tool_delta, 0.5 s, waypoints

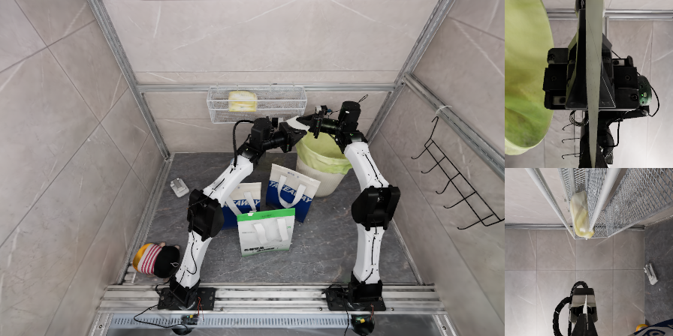R 188 503 686, -91 5 42, 6 100 0, 0. L 189 501 603, 94 -1 34, -2 -100 2, 0. Camera 887, 0 76 65, 100 1 0

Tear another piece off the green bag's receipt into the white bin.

R501501500500500500499 L500501499499499500534
